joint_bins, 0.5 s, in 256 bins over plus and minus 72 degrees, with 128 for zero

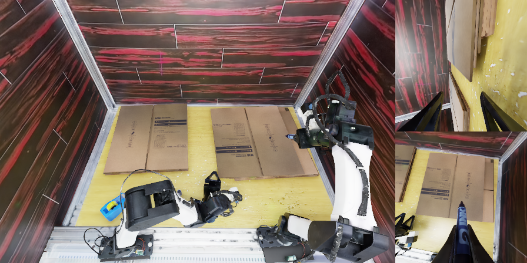R joints -21 69 83 -71 -15 -21, 275 -357 290, 57 6 -82, 9 -100 0, 18. L joints -76 115 43 39 -57 58, 233 -55 59, 92 -25 -30, -31 0 -95, 64. Camera -120 35 874, 61 -3 -79, -6 -100 -1

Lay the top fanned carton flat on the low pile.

128 128 128 128 128 128 0 128 129 128 129 127 128 179
